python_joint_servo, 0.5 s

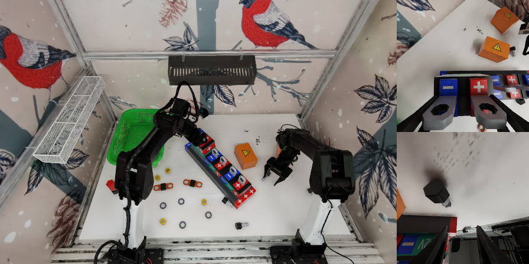R joints -1 114 82 -77 -18 41, 292 -260 58, -31 31 -90, -71 -70 0, 46. L joints -20 119 109 -48 25 26, 466 57 169, 30 -55 -78, -81 -57 9, 84. Camera -111 72 887, 64 -1 -77, -2 -100 0
right.servo_j([-0.011, 1.981, 1.438, -1.343, -0.318, 0.716])
right.gripper.move(0.046)
left.servo_j([-0.352, 2.072, 1.908, -0.835, 0.437, 0.454])
left.gripper.move(0.084)

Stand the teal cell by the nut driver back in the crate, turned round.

left.servo_j([-0.327, 2.063, 1.860, -0.815, 0.446, 0.498])
left.gripper.move(0.043)
